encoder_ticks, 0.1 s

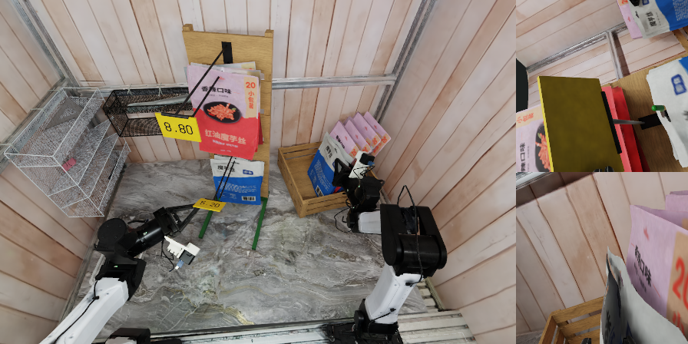R joints -9 105 43 66 -15 21, 494 -341 210, 99 10 6, 11 -93 -36, 19. L joints -6 60 27 41 54 107, 281 135 302, 49 -87 9, 40 13 -91, 2. Camera -94 -9 858, 66 -4 -75, -8 -100 -1
1947,3243,2539,2799,1876,2291,19,1976,2732,2358,2518,2658,3268,2

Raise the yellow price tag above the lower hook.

1946,3242,2540,2787,1878,2291,19,1938,2684,2329,2465,2553,3298,2
